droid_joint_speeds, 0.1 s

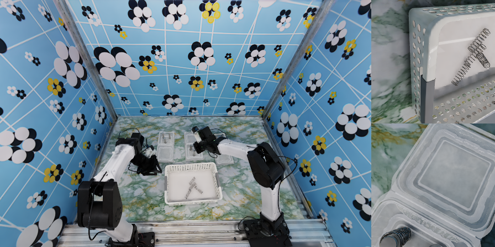R joints 31 117 79 -13 3 3, 453 -50 65, 55 27 -79, 44 -90 1, 15. L joints -7 94 73 -72 32 -6, 264 182 141, -13 -52 -84, 3 -85 52, 30. Camera -74 84 878, 66 -7 -75, -10 -99 1

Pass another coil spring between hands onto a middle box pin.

[0.00, 0.03, 0.02, -0.02, 0.01, -0.01, 1.00, 0.00, 0.00, 0.00, 0.00, 0.00, 0.00, 0.68]
